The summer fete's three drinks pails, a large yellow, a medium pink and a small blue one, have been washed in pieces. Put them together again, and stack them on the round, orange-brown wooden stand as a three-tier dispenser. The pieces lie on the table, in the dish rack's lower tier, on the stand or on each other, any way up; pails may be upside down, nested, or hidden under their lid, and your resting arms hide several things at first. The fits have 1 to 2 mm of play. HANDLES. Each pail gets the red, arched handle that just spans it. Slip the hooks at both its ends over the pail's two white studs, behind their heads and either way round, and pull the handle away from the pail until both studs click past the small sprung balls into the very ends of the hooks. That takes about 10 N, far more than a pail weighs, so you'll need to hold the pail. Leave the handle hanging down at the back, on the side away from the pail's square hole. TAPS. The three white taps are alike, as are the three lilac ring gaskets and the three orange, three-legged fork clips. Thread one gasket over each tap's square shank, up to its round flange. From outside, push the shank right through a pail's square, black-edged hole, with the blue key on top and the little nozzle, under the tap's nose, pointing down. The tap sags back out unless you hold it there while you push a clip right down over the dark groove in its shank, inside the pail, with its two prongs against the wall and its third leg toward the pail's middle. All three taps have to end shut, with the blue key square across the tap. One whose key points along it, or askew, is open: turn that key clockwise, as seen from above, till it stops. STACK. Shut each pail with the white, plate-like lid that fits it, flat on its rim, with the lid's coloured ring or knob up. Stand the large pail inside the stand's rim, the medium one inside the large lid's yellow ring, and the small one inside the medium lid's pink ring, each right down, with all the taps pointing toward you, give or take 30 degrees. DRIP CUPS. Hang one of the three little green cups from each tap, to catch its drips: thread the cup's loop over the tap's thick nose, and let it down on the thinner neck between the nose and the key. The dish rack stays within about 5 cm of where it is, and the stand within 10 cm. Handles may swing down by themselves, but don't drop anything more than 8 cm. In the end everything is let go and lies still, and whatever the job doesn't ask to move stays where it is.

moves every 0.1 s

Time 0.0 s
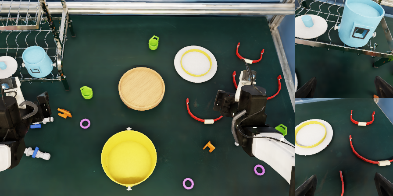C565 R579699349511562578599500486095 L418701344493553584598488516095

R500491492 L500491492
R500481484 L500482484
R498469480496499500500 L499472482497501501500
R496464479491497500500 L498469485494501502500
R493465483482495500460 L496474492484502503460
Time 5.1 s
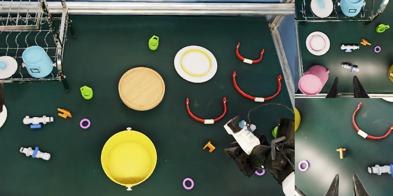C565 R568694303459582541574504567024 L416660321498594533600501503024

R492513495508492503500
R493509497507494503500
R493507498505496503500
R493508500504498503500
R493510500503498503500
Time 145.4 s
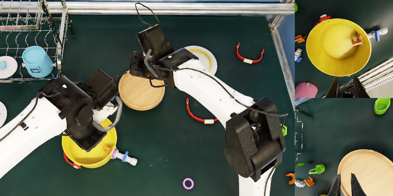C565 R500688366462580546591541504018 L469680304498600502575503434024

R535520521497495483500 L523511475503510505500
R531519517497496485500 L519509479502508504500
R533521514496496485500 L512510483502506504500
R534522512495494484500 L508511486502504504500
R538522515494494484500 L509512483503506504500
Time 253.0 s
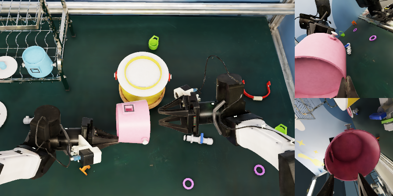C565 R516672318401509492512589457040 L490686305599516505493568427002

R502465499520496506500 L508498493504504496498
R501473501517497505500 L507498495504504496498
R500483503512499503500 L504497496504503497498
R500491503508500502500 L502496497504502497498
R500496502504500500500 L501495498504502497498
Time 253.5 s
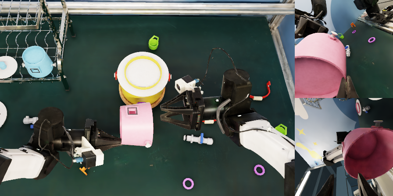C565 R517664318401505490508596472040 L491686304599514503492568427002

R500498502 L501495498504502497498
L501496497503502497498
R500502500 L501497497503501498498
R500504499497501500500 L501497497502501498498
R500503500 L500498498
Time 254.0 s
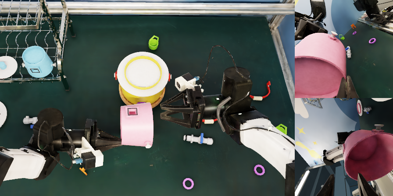C565 R517663318401505490508596474040 L492685303599512502493570429003

R500503500
R500504499
R500504499
R500504500
R500502501
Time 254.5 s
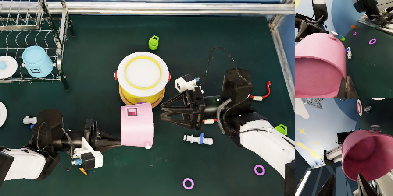C565 R517664318401505490507596472040 L492685303599511502493571430003

hold
R500502501
R500502501
R494499501500500499500
R488495501
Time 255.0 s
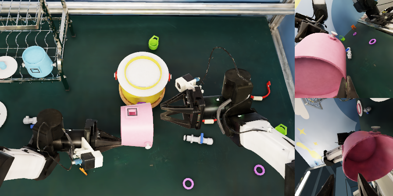C565 R517664318401505491507596472040 L492685303599512502493571430003

R484495500
R482494500
R487495501
R488497502
R489498502
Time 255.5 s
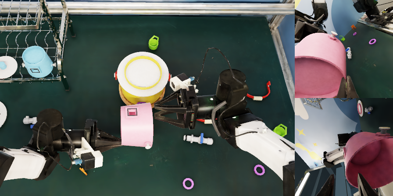C565 R512663318401506491508596472040 L492685303599512502493571430002

R488500501
R488500501
R488500501
R487500500
R490500500
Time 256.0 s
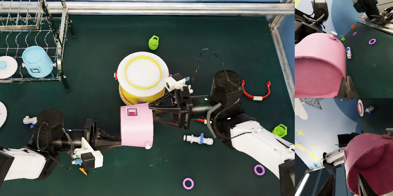C565 R509663318401506491508596472040 L492685303599512502493571429002

R493500501
R495500501
R496501501
R496501500
R496501500500499499460
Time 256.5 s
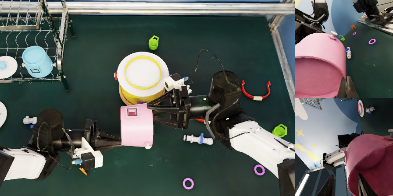C565 R508663318401506491508596472028 L492685303599512502493570429002

R497500500500499499460
R498499501501499499483
R499498501
R499498501
R499498500
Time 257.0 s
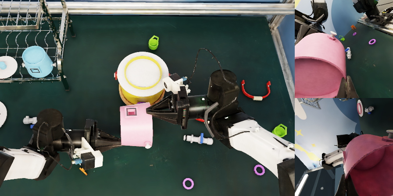C565 R507663318401507491509596473003 L492685303599512502493570429002

hold
hold
hold
hold
hold
L500500500500500500514
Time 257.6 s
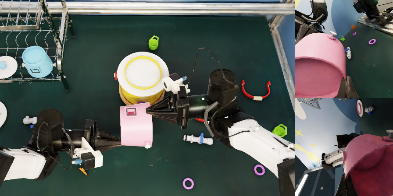C565 R507663318401507490509596473003 L492685303599512502493570429003

L500500500500500500512
L500500500500500500509
R501498501
R501498501
R501498501
L491498500
L484496500
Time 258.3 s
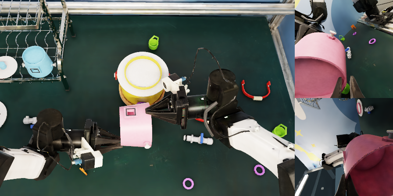C565 R507663318401507490510596472003 L491685304599512502493571429014

L483495498
L484494496
L486496493499503500500
L486498494499503500500
L487497493499503500500
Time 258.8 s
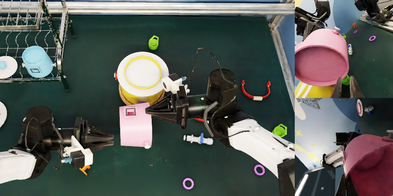C565 R507663318401507490510596472003 L485684304599512504494571430014

L489498493499503500500
L489497493499503500500
L489497494499503499500
L491497495499503499500
L494497495499503499500
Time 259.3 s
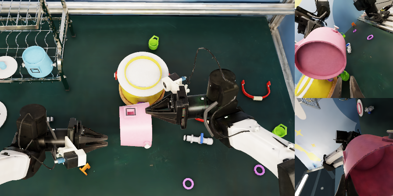C565 R507663318401507490509596473003 L481684304599513504494570429014

L497496495500503499500
L498494496501503498500
L499493497501503498500
L499493498501502498500
L499494498
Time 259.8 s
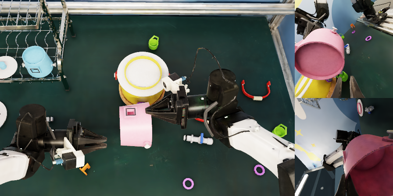C565 R507663318401507490509596473003 L481684303599513502493570429014

L499495499
L500497500
hold
hold
hold
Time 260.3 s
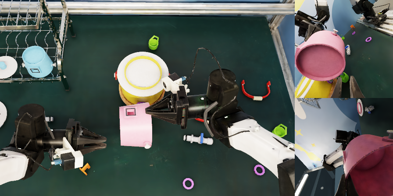C565 R507663318401507490509596473003 L481683302599512502493570429014

L498499508497495502500
L495498515494490503500
L492498526490484505500
L489501534487479507500
L487504538484476507500
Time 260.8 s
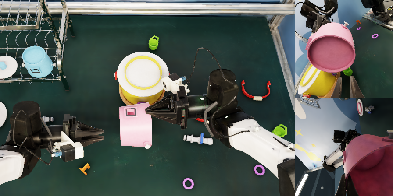C565 R507663318401507490509596473003 L478681309598515513500565424014

L484506539482474507500
L482507538481473506500
L480506538482472505500
R491500502505499499497 L477505537483472504500
R482499504511497497497 L475504537483471504500
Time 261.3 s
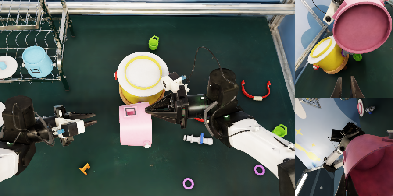C565 R506662318401507489509597477003 L472682321589525537521550416014

R473501505517496494497 L473503536484471502500
R468508504519495491497 L471501535485471502500
R469517501519495489497 L468501533485470500500
R471523498519495487497 L467500532486470500500
R474525494519494487497 L465498530487470499500
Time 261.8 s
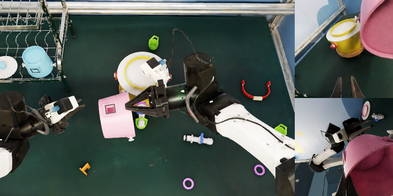C565 R493657318403516483514599508003 L462681331574533559549535420014

R475524491519492486497 L464497529488470498500
R478523488519491486497 L462496527489469497500
R481523485519490486497 L461496525490469497500
R485524483519489487497 L459494523491469496500
R487525482519488487497 L458493522492469496500
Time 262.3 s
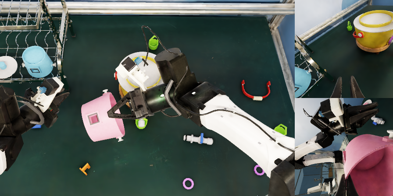C565 R484658313407529477520591537003 L450680339554539574572523435014

R490526483519487487497 L456491519493469495500
R492525484519486487497 L456490517493469495500
R494525485519486487497 L455489515494469494500
R496526485519486487497 L455488513496469494500
R499527486518486487497 L456489510497470494500
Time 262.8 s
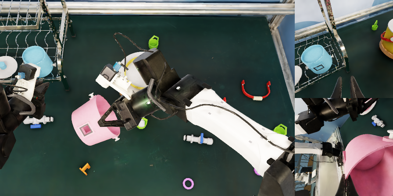C565 R479661308416546472517572567003 L435677344527543586593511465014

R501527489516487488497 L460489507498473495500
R503525491513489489497 L465489506499476496500
R504522493508493491497 L474490505500483498500
R504520493506494491497 L477491504500485498500
R503518494504494492497 L479491503501487499500
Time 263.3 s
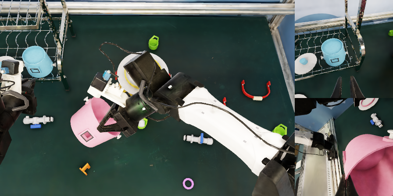C565 R478665306422555472513559580003 L426676345513545589599505484014

R502517495504495493497 L480490503502487499500
R503517495503495493497 L481489503502488500500
R503517494502495493497 L482488503502489500500
R502517495502495493497 L482488503502489500500
R502516494502496493497 L483488502502489500500
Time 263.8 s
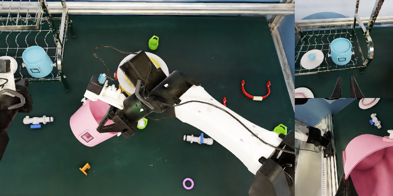C565 R478666306425560472509551585003 L422674344504545589600501495014

R503516494501497493497 L485490502502491501500
R503514494499498494497 L488491502502493501500
R503513495498499495497 L490491503502494502500
R503512496497499495497 L492491503503495502500
R503512496497499495497 L492491503503496502500
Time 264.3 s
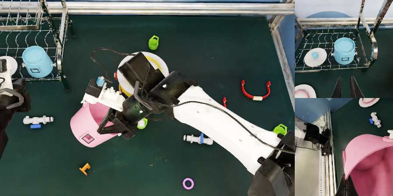C565 R478668305427562472508549587003 L420674344501546589600500499014

R502510496497499496497 L493491503503496502500
R502507496497500497497 L494491503503497502500
R501503497 L496492503503498502500
L498495502
L499497501
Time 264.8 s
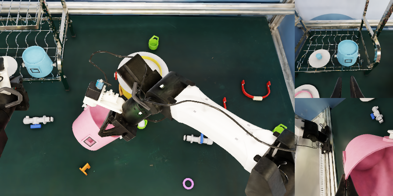C565 R479670304429564470509550586003 L418673345497544590600502502014

L500498501
hold
hold
hold
hold
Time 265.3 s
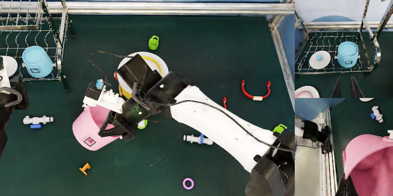C565 R479670304429564470510551586003 L418672345497543590600502502014

hold
hold
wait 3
R500504500507494498497 L493499499499495498500
R499508500513489496497 L485497498499490497500
R500512501518485494497 L486497498499491497500
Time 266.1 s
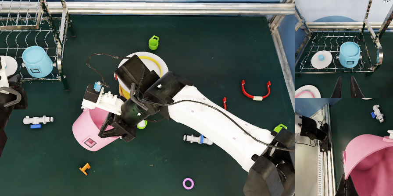C565 R478671304432567470506546589003 L416671345494542590600502506014

R501513502521483494497 L490497498499493497500
R503514504522481493497 L495498499499496498500
R504514506523480493497 L497500499499497498500
R505514508523480492497 L498500499499497498500
R507515508522480492497 L498500499499498498500
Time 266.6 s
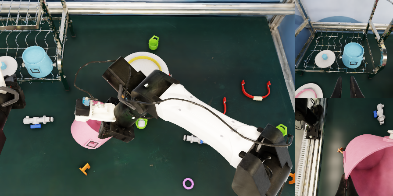C565 R478677305443578474488523597003 L415671345491542590600501510014

R508516510522479491497
R508516511521479491497
R509516512521478490497
R509516512520478490497
R510515513520477490497
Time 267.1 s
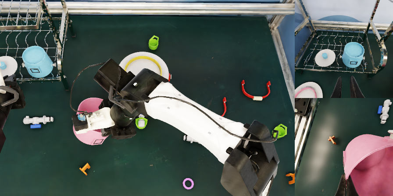C565 R480683309456588482465501594003 L414671344491543590599500510014

R510515513519477489497
R511514513518476488497
R511514512517476488497
R513513512516476487497
R514512511515476487497
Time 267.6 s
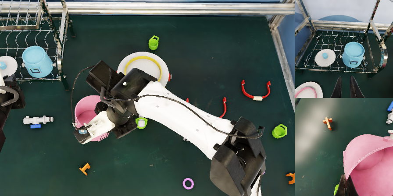C565 R481688313469595491440488579003 L414671344491543590599500511014

R514512511514475486497
R514511511514475486497
R515511511513475485497
R515511510512475485497
R514514508509480487497
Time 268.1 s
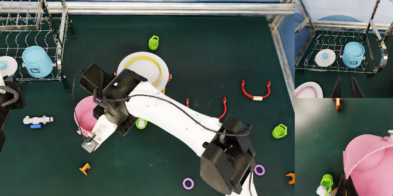C565 R483692317481598499420485558003 L414671344491543590599500511014

R512516506506485489497
R511516504504490491497
R510516502502493493497
R508516501501496494497
R507517500501497495497
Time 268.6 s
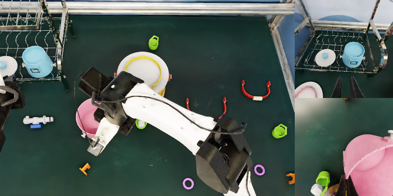C565 R485696319487599503413487547003 L414671344491543590599500511014

R507515500500498496497
R507515499500498496497
R506514499500499496497
R506513500500499496497
R506511499500499496497
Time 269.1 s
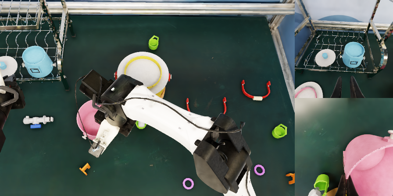C565 R485698319487599504412487546003 L414671344491543590599500511014

R507509499500499496497
R507508498499499495497
R507507498499499495497
R507507498499499496497
R507505498499499496497
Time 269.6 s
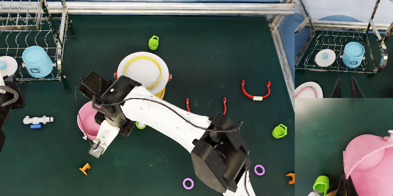C565 R485700319488599504412487546003 L414671344491543590599500511014

R506502498500500497497
R505502498
R504502498
R503501498
R502501499
R502501499
R502501499
R502501499
R502501499
R502501499
R502501499
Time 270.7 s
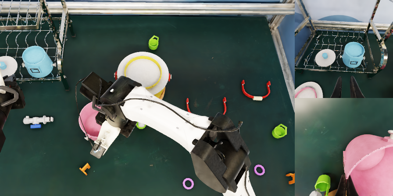C565 R486700319490599504412489545003 L414671344491543590599500511014

R501501499
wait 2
R500500499
R499500500
R499500500500500500528
R499500500500500500528
R499499500500500500520
R497497502
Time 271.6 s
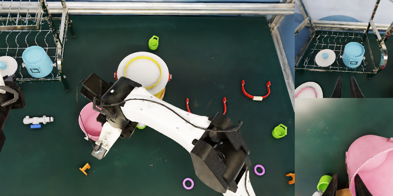C565 R487701318492600503411491546030 L414671344491543590599500511014

R495497503
R495497503
R496488503
R497480502
R499472502
R503469500
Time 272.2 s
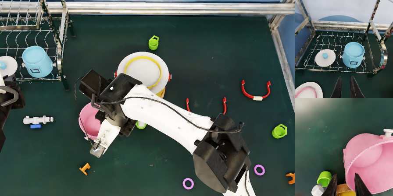C565 R486697319491599504412490545030 L414671344491543590599500511014

R513472502499502501500
R521474504497504501500
R533477508495506502500
R541476512494509505500
R544477512494509506500
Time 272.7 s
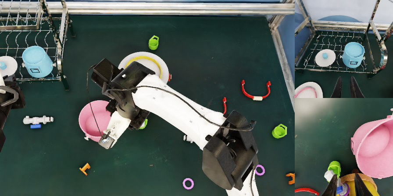C565 R496693322493600499415494553030 L414671344491543590599500511014

R545481506492509506500
R543484501492508507500
R543487499491508507500
R530487497494505506500
R529486496494506507500
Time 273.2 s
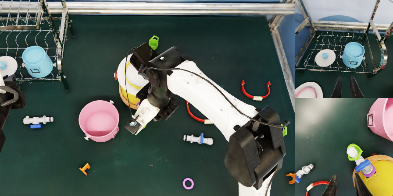C565 R513690326489599491423497564030 L414671344491543590599500511014

R532487493493507508500
R539486491492509509500
R531486495494508508500
R530487493494508509500
R531490489493509511500
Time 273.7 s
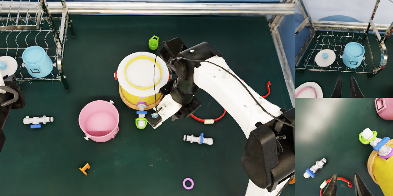C565 R527689325482597484432500574030 L414671344491543590599500511014

R533492486493510511500
R538493488493513512500
R536494488494514514500
R525495489495511513500
R524498490496512514500
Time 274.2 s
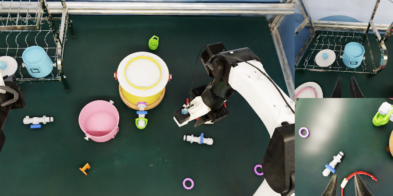C565 R543690322471593478447503585030 L414671344491543590599500511014

R524500490497514516500
R527505489497517518500
R529506493499519518500
R523508496501519519500
R520510498503519519500
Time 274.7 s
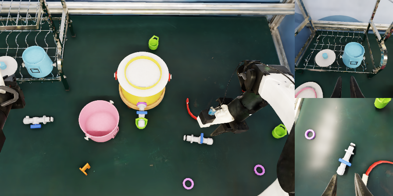C565 R557697317450584479471507596030 L414671344491543590599500511014

R519511498504520519500
R518510500505520518500
R510503503507513514500
R508502503508513513500
R507503502507513512500
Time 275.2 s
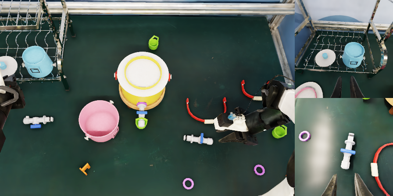C565 R565703314435575492492505600030 L414671344491543590599500511014

R508504499506513512500
R508502500506513511500
R505501501507511510500
R503501501506510509500
R502500502506509508500
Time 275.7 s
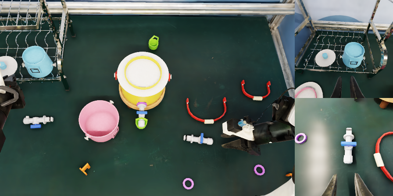C565 R568706312428569503507503600030 L414671344491543590599500511014

R499500503506507507500
R496501504505506506500
R493501504504505505500
R494500505504504505500
R495498505503504504500
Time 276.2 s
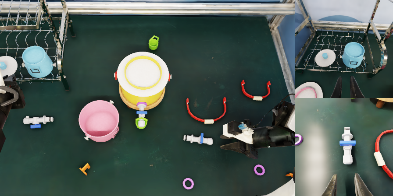C565 R568708312426567508511501599030 L414671344491543590599500511014

R497496504503503504500
R497496503502503504500
R496495502502502504500
R496495502502502504500
R497496501501502503500
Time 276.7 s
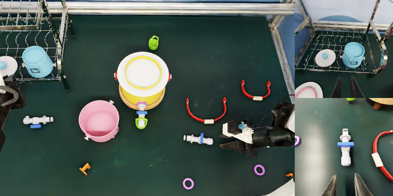C565 R567708313425565510513500599030 L414671344491543590599500511014

R499497501
R500498501
R500498501
hold
hold
